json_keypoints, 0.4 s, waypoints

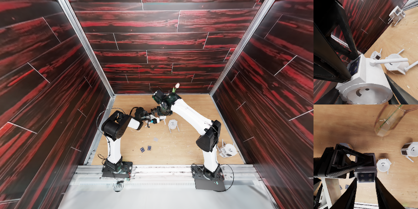R 336 2 201, 32 7 -95, 15 -99 -2, 40. L 360 7 150, 21 -98 0, -56 -12 -82, 72. Camera -58 26 795, 63 4 -78, 5 -100 -1
{"right": {"points": [298.1, -6.3, 314.6, 331.4, 31.6, 201.7, 340.6, -27.6, 200.4]}, "left": {"points": [333.9, 124.5, 150.5, 333.7, 1.7, 112.5, 385.5, 12.8, 187.5]}}

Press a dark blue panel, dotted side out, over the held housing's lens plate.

{"right": {"points": [298.3, -7.0, 316.6, 334.8, 11.2, 203.3, 337.9, -8.5, 202.9]}, "left": {"points": [334.0, 124.5, 150.6, 345.2, 4.2, 129.3, 374.1, 10.4, 171.0]}}
